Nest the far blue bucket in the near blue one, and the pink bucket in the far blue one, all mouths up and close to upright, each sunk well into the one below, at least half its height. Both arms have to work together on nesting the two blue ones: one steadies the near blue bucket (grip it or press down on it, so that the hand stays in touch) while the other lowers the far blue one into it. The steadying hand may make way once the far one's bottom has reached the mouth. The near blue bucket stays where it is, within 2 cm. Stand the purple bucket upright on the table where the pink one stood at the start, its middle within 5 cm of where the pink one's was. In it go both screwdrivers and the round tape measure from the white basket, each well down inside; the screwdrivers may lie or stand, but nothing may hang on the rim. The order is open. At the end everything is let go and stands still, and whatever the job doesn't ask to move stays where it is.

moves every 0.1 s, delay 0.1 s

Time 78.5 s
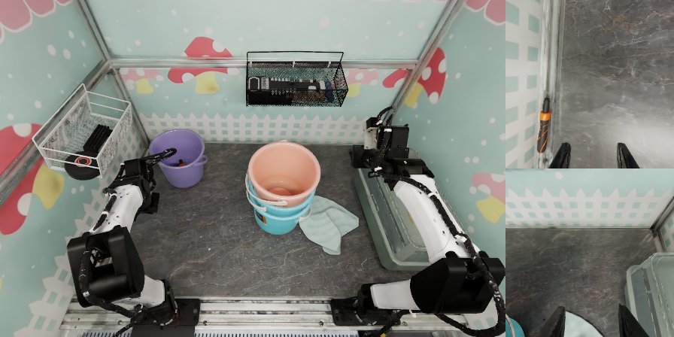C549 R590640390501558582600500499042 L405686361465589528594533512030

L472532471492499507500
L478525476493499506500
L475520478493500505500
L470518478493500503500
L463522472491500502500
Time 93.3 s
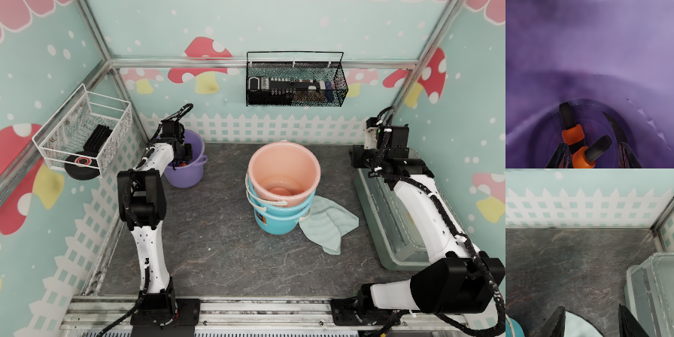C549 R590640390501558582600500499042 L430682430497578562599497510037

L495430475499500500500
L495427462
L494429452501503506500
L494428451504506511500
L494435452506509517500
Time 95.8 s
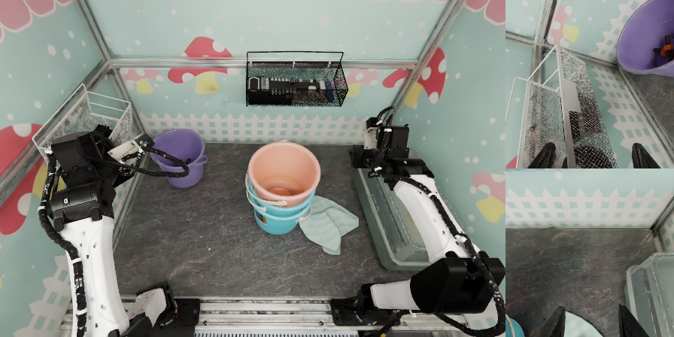C549 R590640390501558582600500499042 L411612358476537590543587475057

L498491476506515515500
L499492476507517517506
L500496475507519518506
L497499478507516516500
L499502480508517518500
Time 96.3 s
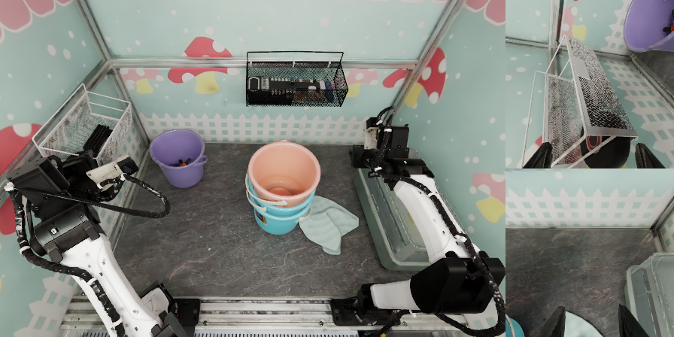C549 R590640390501558582600500499042 L403612345476529593524594477062

L500504481510518521500
L499504484509515518500
L495506488511514521500
L495504492512514523500
L496503494511511520500
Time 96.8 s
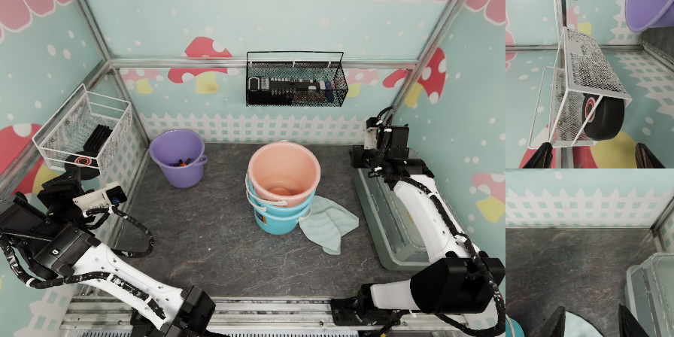C549 R590640390501558582600500499042 L395620338478516596503599484062

L493499497510510520500
L495495501510510520500
L493498501509508518500
L492499501508506515500
L496496501507505511500
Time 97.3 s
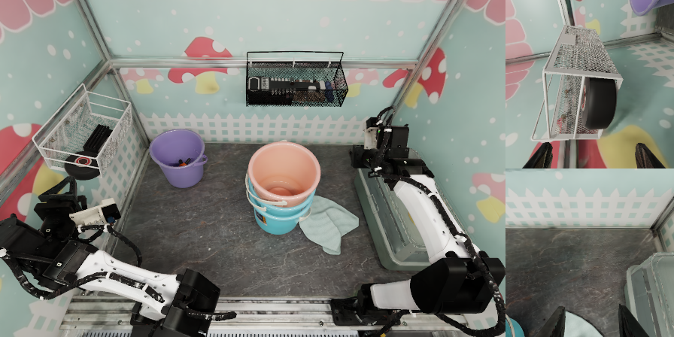C549 R590640390501558582600500499042 L390623338482505598485599493062

L498495501506504509500
L499495501505504508500
L498498502504503507500
L496500502504503505500
L496502502504503504500
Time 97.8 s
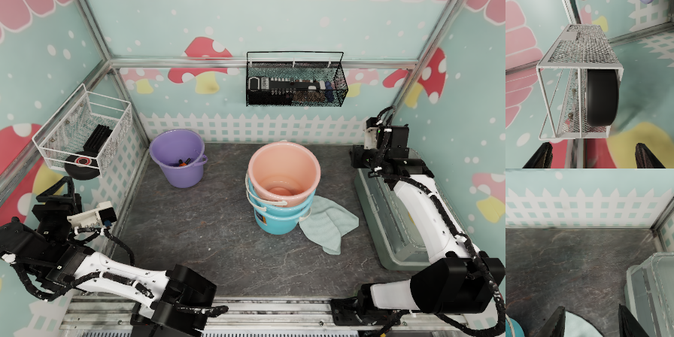C549 R590640390501558582600500499042 L388622339484498599474597498062

L497501502504503504500
L500500501503502503500
L503498500502502502500
L505497500
L505498500
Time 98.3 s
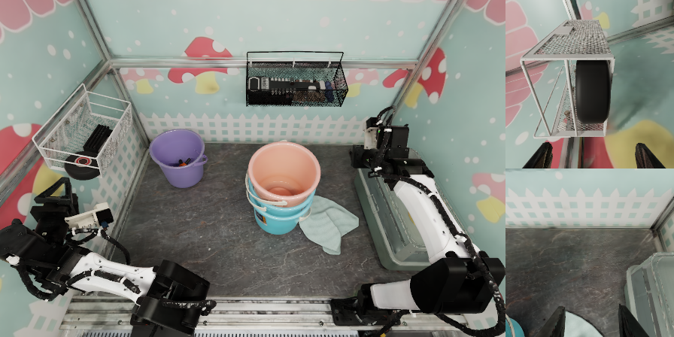C549 R590640390501558582600500499042 L385624340484494599470595501062

L505499500
L505500499
L505500499
L504501500
L502501500
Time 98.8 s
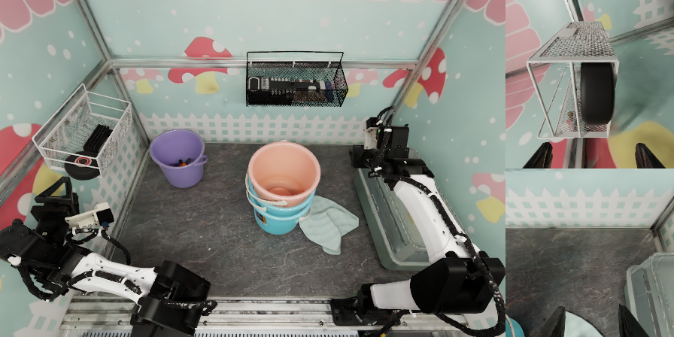C549 R590640390501558582600500499042 L386623340486494599471596502062

hold
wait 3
L500502509
L501503517
L501504521
L496504515
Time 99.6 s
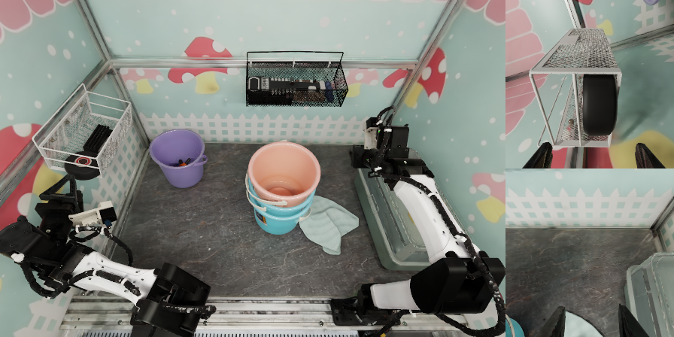C549 R590640390501558582600500499042 L389624345490494599472596503062

L492503511500495500500
L491502510500495500500
L493502512500496500500
L493501511499496501500
L493499510500496502500
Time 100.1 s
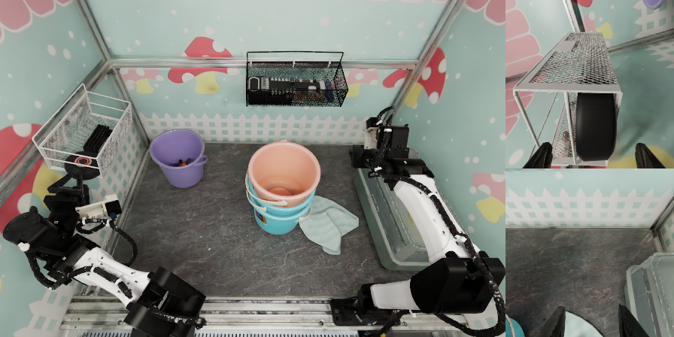C549 R590640390501558582600500499042 L388625349489494599474596502063

L494498509500497502500
L494497509500497502500
L494495507500497503500
L495494504501497503500
L495492502501497503500
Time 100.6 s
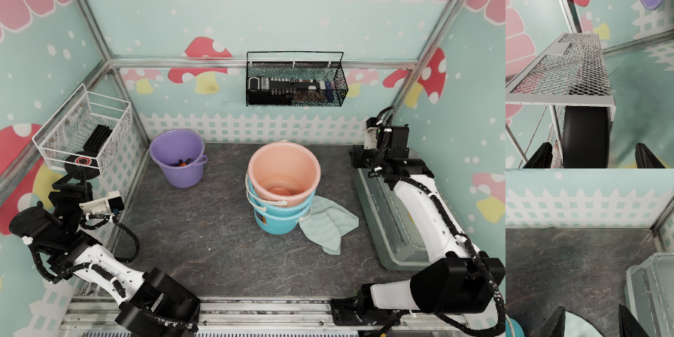C549 R590640390501558582600500499042 L388627351488496599475597501063

L496492501501497503500
L496492501501498503500
L496492501501498503500
L497492501501499503500
L498493501501499503500
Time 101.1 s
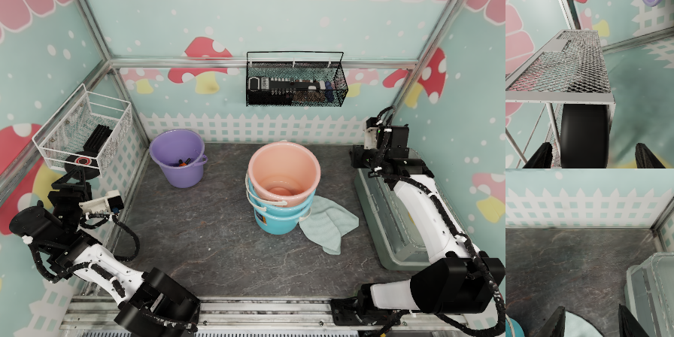C549 R590640390501558582600500499042 L387626352486495599474597501063

L499494501
L500497500
hold
hold
hold
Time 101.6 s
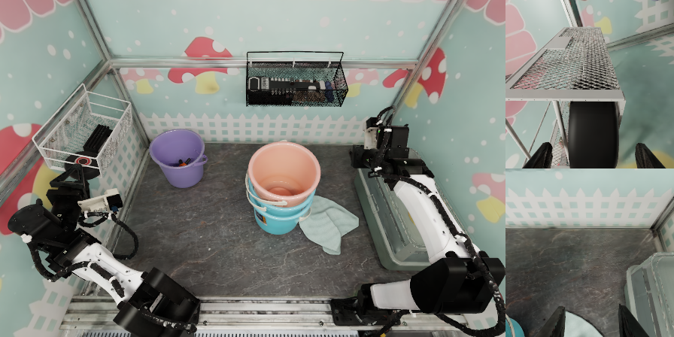C549 R590640390501558582600500499042 L387625352486494599472596502063

L500500500500500500460
L500500500500500500460
L500500500500500500460
L500500500500500500467
L500500500500500500467
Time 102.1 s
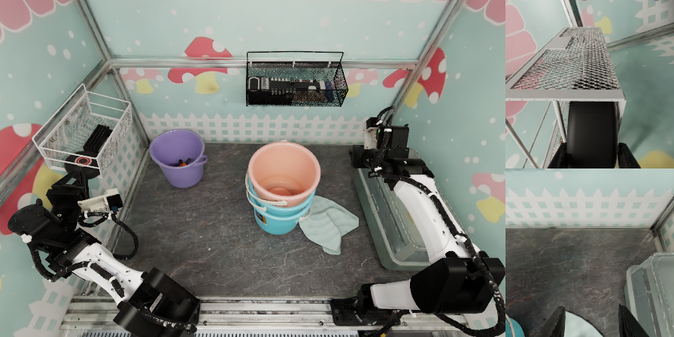C549 R590640390501558582600500499042 L387625352486494599472596502034

L500500500500500500467
L500500487
L501500475
L502500463
L506501457
L511504457499505498490
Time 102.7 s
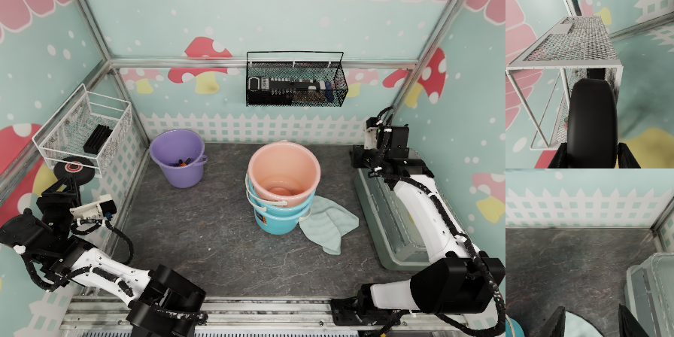C549 R590640390501558582600500499042 L384623340480493598470595500034

L513505458499507497490
L516514465498505492490
L518522472497502487490
L522534487495500481490
L521546497494498476490
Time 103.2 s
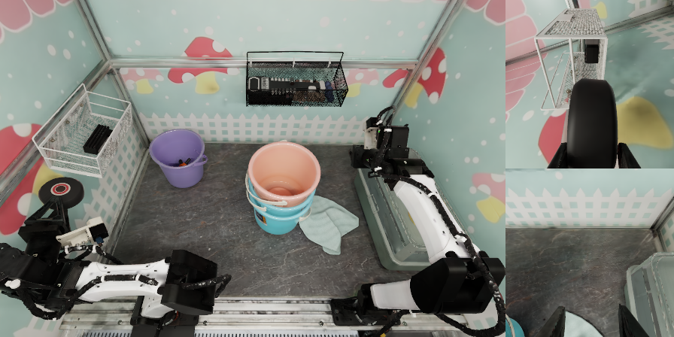C549 R590640390501558582600500499042 L386625327477496597475597497034

L514542502496498478490
L513542511495496478490
L513543519494495477490
L512540519494495479490
L510535522493492478490
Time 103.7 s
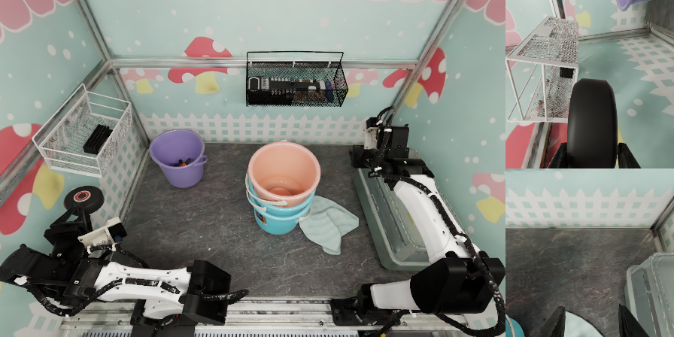C549 R590640390501558582600500499042 L394637333477508597496599491034

L509530526493490478490
L509526526493490479490
L510521526494487479490
L509515525494484479490
L510509526495484481490
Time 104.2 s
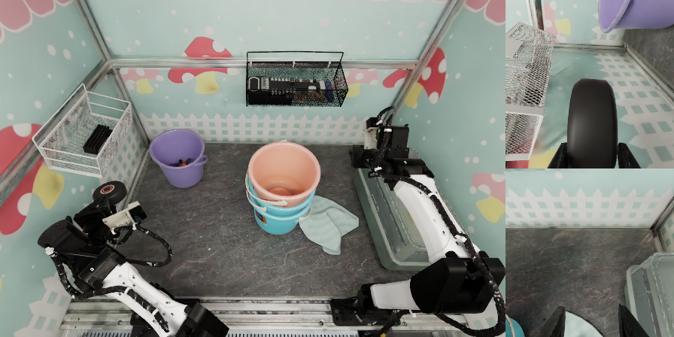C549 R590640390501558582600500499042 L402646346476524594519596481034

L510501526496482482490
L507493526498480484490
L508489527499479485490
L509487527500479485490
L507484528500478485490
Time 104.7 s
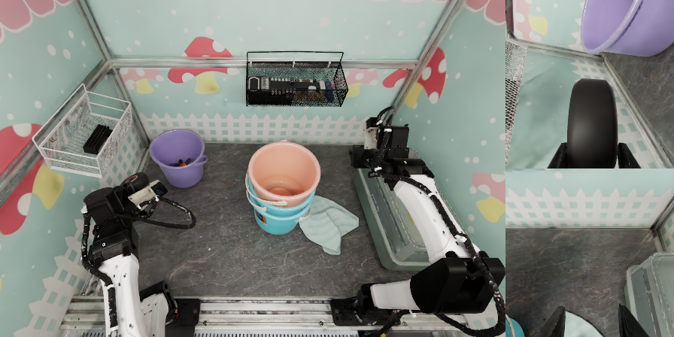C549 R590640390501558582600500499042 L414648360473541587543586473034

L507483529501478485490
L506480531502479485490
L505482533502480484490
L504479533502481484490
L504479536502483484490
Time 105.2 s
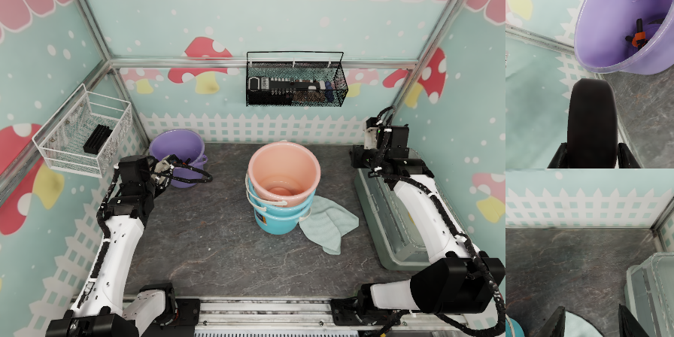C549 R590640390501558582600500499042 L420646376466553578561575476034

L506482537500485484490
L506484537500486484490
L507488537498486483490
L508492537497487482490
L507495534497488483490
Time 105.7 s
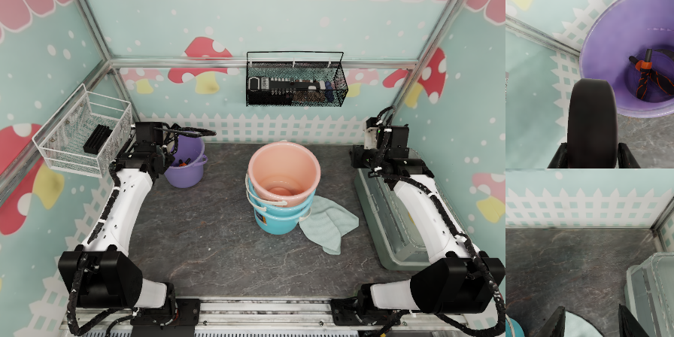C549 R590640390501558582600500499042 L423641394466563570577561483034

L508503533496488482490
L509510532494488481490
L509512527494490483490
L510521525493490482490
L509528522492490481490
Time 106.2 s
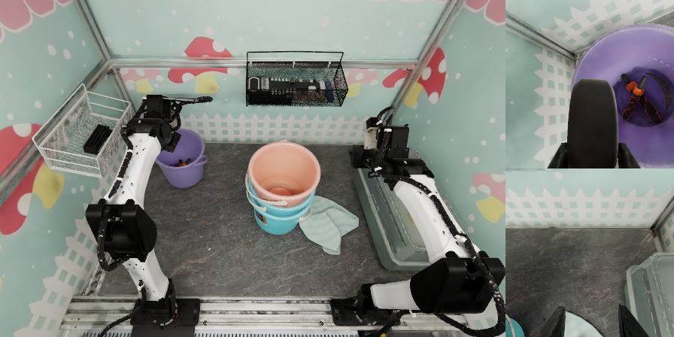C549 R590640390501558582600500499042 L425644407469573561588546490034

L507524518493491483490
L505531516492491482490
L504536513491490481490
L501530510493491483490
L499535508492490483490
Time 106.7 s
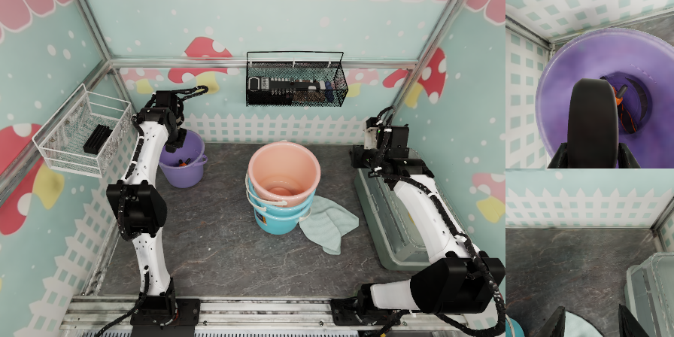C549 R590640390501558582600500499042 L428655415478583551596528496034

L500539506490490483490
L502536506492491484490
L502537504491493485490
L503536498491494487490
L502530499492495489490
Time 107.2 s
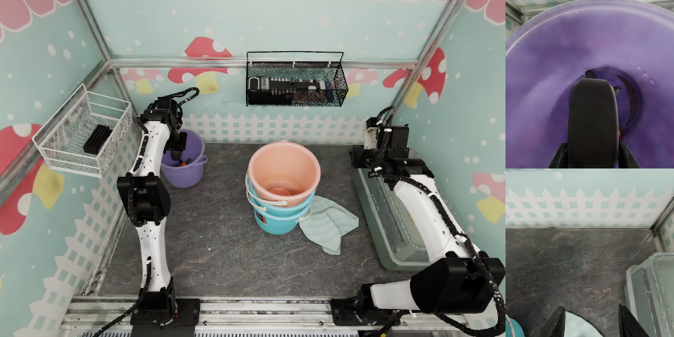C549 R590640390501558582600500499042 L427669418487591539599512504034

L502525499494496491490
L501517499496497493490
L501515498496497494490
L501514498496498495490
L500516498496498495490
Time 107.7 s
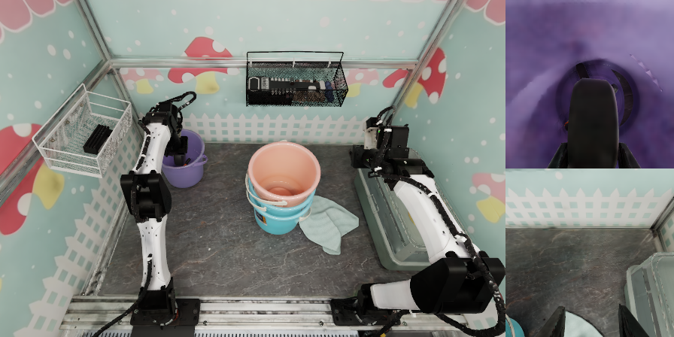C549 R590640390501558582600500499042 L428675418492594534600506506034

L500517498496498495490
L499515497496498495490
L499516497496498496490
L499518497496498496490
L500517497496498496490
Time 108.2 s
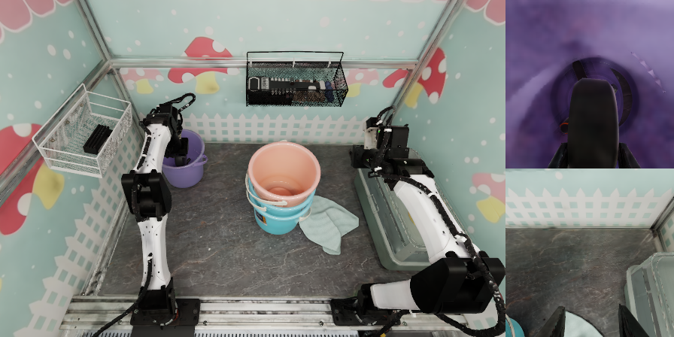C549 R590640390501558582600500499042 L428678418494594533600504507034

L500516497496499496490
L500515496496499497490
L500515496496499497490
L500515496496499497490
L500515496496499497490
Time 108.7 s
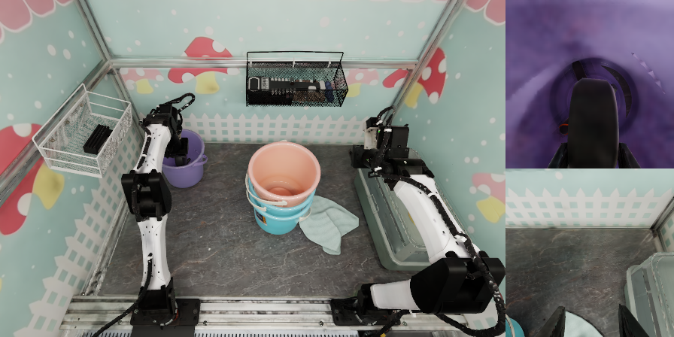C549 R590640390501558582600500499042 L428678418494594533600503508034

L500514496496499497490
L499513495495499498490
L499512494495500499490
L499511494495500500490
L498507493496500501490
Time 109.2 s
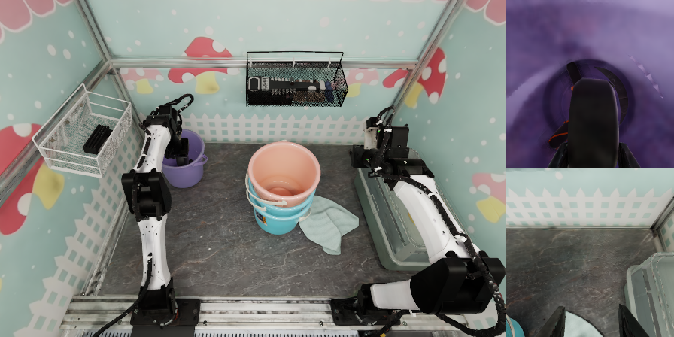C549 R590640390501558582600500499042 L429680419498594533600500508034

L498505493496500501490
L498505494497500501490
L498505494497500501490
L498505494497500501490
L498505494497499501490
L498505494497499501490
L498505494497500501490
L498504494497500501490
L498504494497500501490
L498505494497500501490
L498505494497499501490
L498504494497500501517
L498504494497500501517
L498504495497499501515
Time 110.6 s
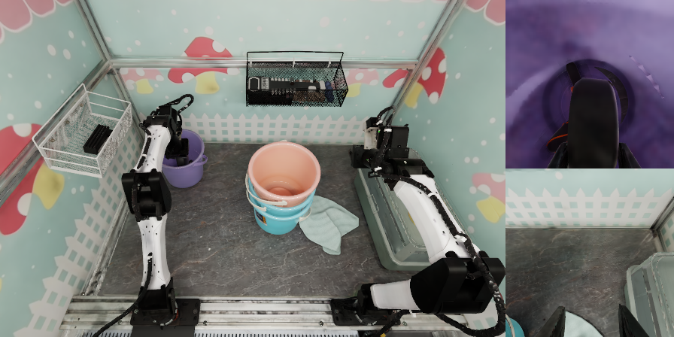C549 R590640390501558582600500499042 L428684415497597525600501509049

L500494506
L501484513508501500500
L502481514509501500500
L502468518513501500500
L503456520517501501500
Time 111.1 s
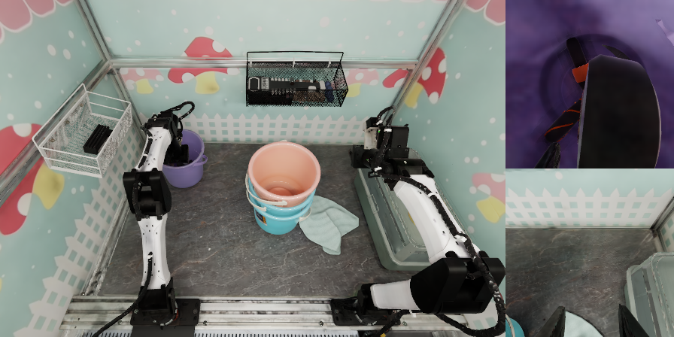C549 R590640390501558582600500499042 L428685415496597524600501509049

L502438517521501501500
L503422512525501501500
L503411498525501501500
L504430495519501501500
L504437486516501501500
